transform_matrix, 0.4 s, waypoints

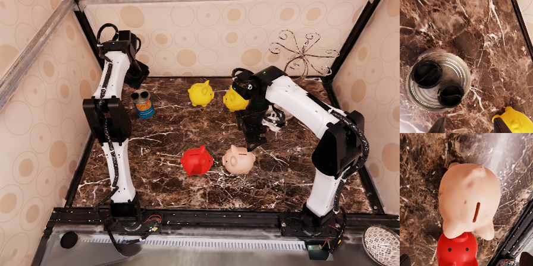R 250 -86 176, -15 14 -98, -97 -20 12, 94. L 513 328 189, 40 3 -92, 80 -50 33, 43. Camera -186 43 841, 56 4 -82, 3 -100 -3
right matrix: 0.182 -0.971 -0.154 0.250 -0.969 -0.204 0.141 -0.086 -0.168 0.124 -0.978 0.176; gripper: 0.094
left matrix: 0.452 0.799 0.396 0.513 0.863 -0.504 0.034 0.328 0.227 0.327 -0.918 0.189; gripper: 0.043

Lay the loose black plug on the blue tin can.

right gripper: 0.095
left matrix: 0.422 0.757 0.498 0.510 0.862 -0.505 0.037 0.328 0.279 0.414 -0.866 0.233; gripper: 0.042
